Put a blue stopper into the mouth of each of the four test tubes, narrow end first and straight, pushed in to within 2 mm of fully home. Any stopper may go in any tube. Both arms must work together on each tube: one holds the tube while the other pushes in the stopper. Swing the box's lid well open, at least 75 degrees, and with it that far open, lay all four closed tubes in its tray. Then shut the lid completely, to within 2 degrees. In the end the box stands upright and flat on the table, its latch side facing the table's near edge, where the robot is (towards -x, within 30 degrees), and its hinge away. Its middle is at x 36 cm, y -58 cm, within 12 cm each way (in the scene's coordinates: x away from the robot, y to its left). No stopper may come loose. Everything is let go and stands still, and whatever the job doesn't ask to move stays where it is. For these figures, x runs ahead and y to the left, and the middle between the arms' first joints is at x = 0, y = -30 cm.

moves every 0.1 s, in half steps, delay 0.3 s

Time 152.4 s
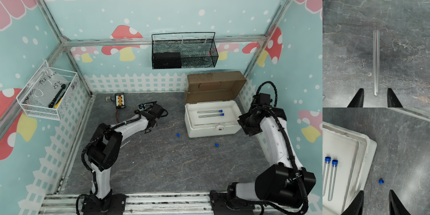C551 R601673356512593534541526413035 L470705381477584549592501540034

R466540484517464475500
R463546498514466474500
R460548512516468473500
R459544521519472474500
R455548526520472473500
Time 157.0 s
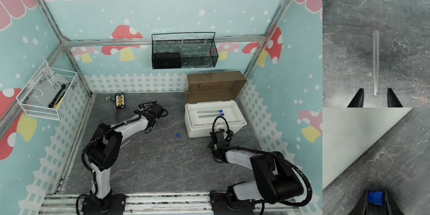C551 R579720356525579555580516442021 L470705381477584549592501540034

R495508492
R495508492494498502490
R495508492494498502490
R496496493
R497484495
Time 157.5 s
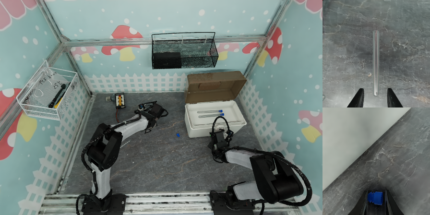C551 R579720356525579556579517441021 L470705381477584549592501540034

R495460492497496502490
R492438488498494501490
R482430471503484501490
R472428461507474500490
R474442455508472497490
R473458444504468495490
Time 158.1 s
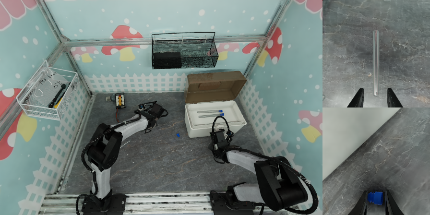C551 R577716351521583552581515443021 L470705381477584549592501540034

R471468436500466493490
R470468443501468494490
R456466462503468493490
R444468479503470493490
R434466493506470494490
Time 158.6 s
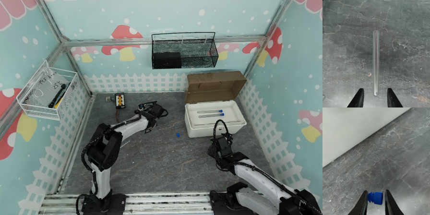C551 R569708340507582557591518462021 L470705381477584549592501540034

R430470509512474500490
R426478521517474504490
R431488525518478505490
R433496529520478506490
R439500527523480509490
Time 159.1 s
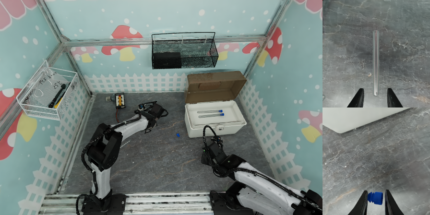C551 R556709332497586551598512485021 L470705381477584549592501540034

R447506525520480509490
R454500525520484509490
R462494529519488511490
R469492529519492511490
R478492528518496510490
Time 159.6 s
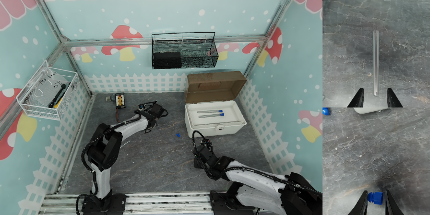C551 R547716331490586550599512499021 L470705381477584549592501540034

R480492527517496508490
R480490527517496508490
R481488526517498508490
R483492525517498508490
R490494521513498506490
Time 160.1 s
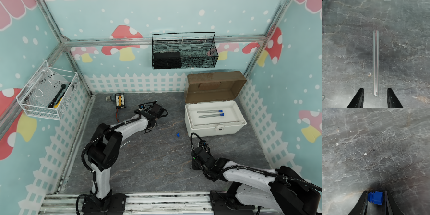C551 R544720332487585551599514503021 L470705381477584549592501540034

R494494516512498504490
R499494513508498502490
R501494509507500500490
R503494508506500498490
R503494508506500498490
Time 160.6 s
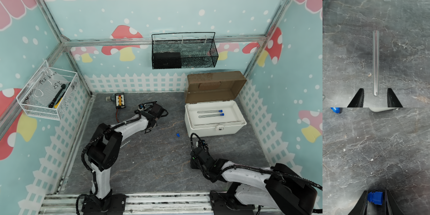C551 R542720334484582554598517504021 L470705381477584549592501540034

R503494508
R503494508
R503496508
R503496508
R503496505
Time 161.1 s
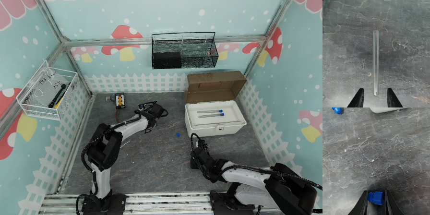C551 R542720334483582555598517505021 L470705381477584549592501540034

R502496506
R500496504
R500496504
R498496504
R497496502
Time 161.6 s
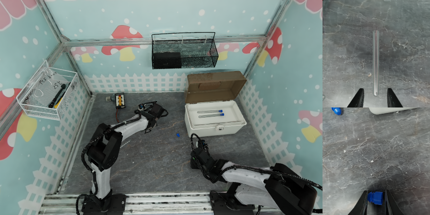C551 R543720334484581556599516505021 L470705381477584549592501540034

R497496502
R497496502
R497496502
R497496502
R497496502
R497496502
R497496502501500502520
R497496502501500502520
R497496502501500502517
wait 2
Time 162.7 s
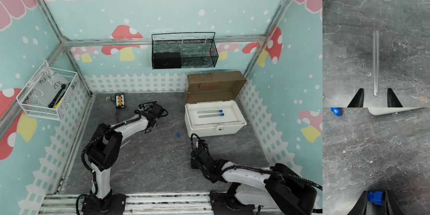C551 R543719335484581556599516505039 L470705381477584549592501540034

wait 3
R500474500
R500448500
R501442502496488493500
R506456498492474484500
R515488490484462472500
R517506482481454467500
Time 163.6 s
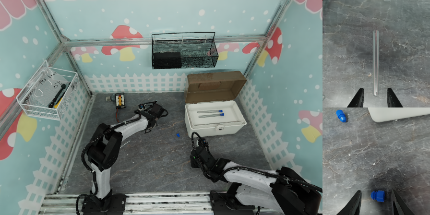C551 R541712336482579558598518506039 L470705381477584549592501540034

R510508482482448469500
R505504485483446470500
R505506485482444471500
R503504486483442473500
R503504486482440476500
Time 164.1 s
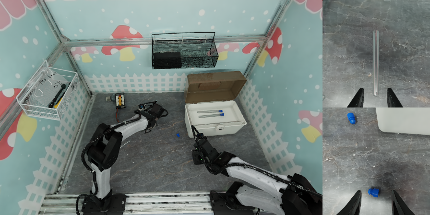C551 R545709336484586549597503526039 L470705381477584549592501540034

R503502486483440478500
R503502486483438480500
R500502486485438484500
R502502484484438486500
R499502484484436489500
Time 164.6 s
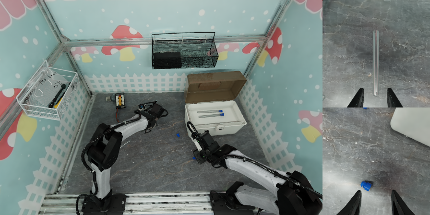C551 R547708336486591538584491554039 L470705381477584549592501540034

R500500486483436492500
R499500484484436494500
R498498482484434498493
R497498481486434500493
R498498482486434504500
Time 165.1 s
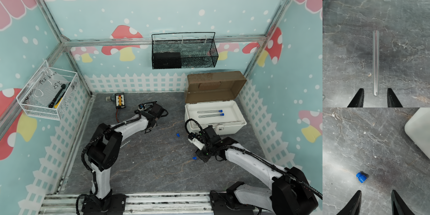C551 R549707337484595526561489578039 L470705381477584549592501540034

R495498482485434507500
R495498482487434509500
R494496480487434513500
R495496477488434515500
R495496477488436515500
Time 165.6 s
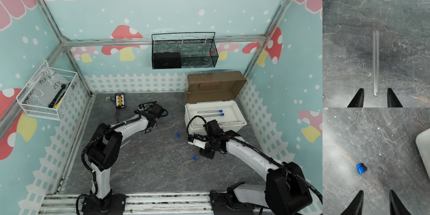C551 R551705338478596515531492595033 L470705381477584549592501540034

R487506475490450514500
R481516474489466512500
R479522475490478511500
R480526477489486509500
R482528479489490509500
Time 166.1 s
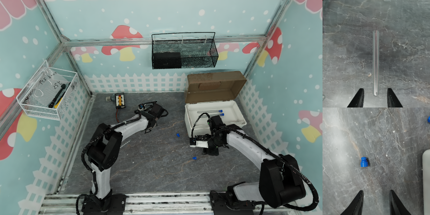C551 R552705338472596506501494600033 L470705381477584549592501540034

R483530478488492508500
R480530477488492508500
R480526477489492509500
R482522476489492509500
R485516476489494509500
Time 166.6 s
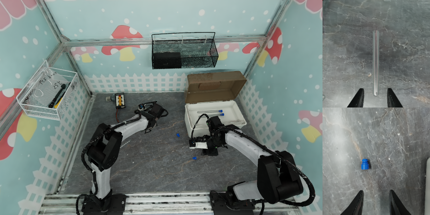C551 R552708338472596505498495600033 L470705381477584549592501540034

R487514475488494508500
R487514475488494508500
R488514474488494508500
R489512476490496506500
R492506484493498504500
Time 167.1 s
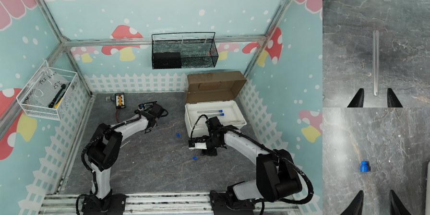C551 R551709338470595504496495600033 L470705381477584549592501540034

R495502492
hold
hold
hold
hold
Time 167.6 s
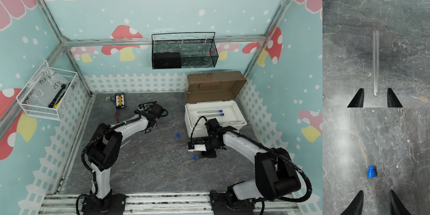C551 R549711335467595500495499600033 L470705381477584549592501540034

R492518491 L494514516
R482536483499506498500 L486528530
R482548483501506497500 L481546548
R487544499503510498500 L474556555
R492528517507510500500 L481544545
R496520524509508499500 L490536540
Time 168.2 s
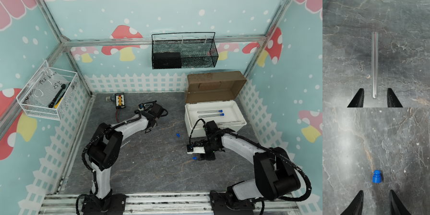C551 R547716330468595496493502600033 L468708385477584549591501541034

R497516521509506499500 L497528535502506499500
R499514517506506498500 L497528533
R501514513506504498500 L497534521
R501514513506504498500 L500534514
R503514512506504498500 L501530509
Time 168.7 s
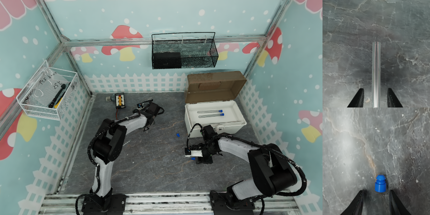C551 R546720330467595497495501600033 L465714391477584549591502541034

R505514511505504497500 L500530504
R505514508 L498532501
R505514508 L496532498
R505514508 L494536494
R505514508 L493540493
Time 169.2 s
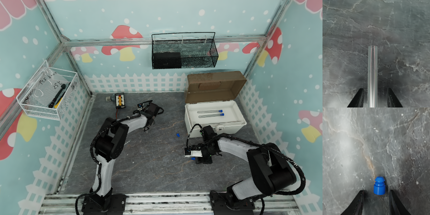C551 R546721331467594498496501600033 L466717394478583551592500540034

R505514508 L492538491494500502500
R505514508 L491536489494500502500
R505514508 L491530489493500500500
R505514508 L491528489493500500500
R505514508 L492526488494500502500
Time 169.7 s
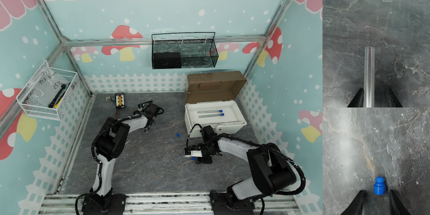C551 R546721331467594498496501600033 L466719394478583552592499540034

R505514508 L491526489494500502500
R505514508 L491524489494500502500
R505514508 L494516494
R505514508 L497510495
R505514508 L497510495
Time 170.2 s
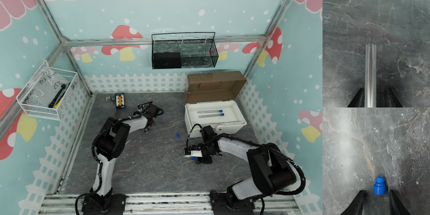C551 R546721331467594498496501600033 L466721393478583550592500540034

R505514508 L498510494
R505514508 L498510494
R505514508 L498508494
R505514508 L498508494
R505514508 L497510495
R505514508 L498508494
R505514508 L498508494
R505514508 L497508495
R498502508 L497508495
R491492508 L498508494
R491498508 L497508495
R497504509503504498500 L497508495
R503508515503506498500 L497508495
R503514515505506497500 L498508494
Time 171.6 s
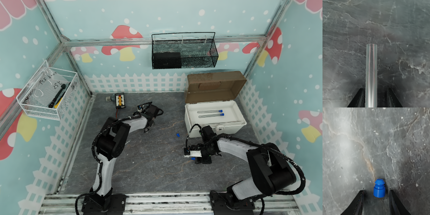C551 R544721330467594498495501600033 L466721394478583551592500540034

R503514515505506497500 L498508494
R504514514503504498500 L497508495
R505514511502504496467 L498508494497500502467
R505514511502504496467 L498508494497500502467
R509510503500504496487 L497508492496500500487
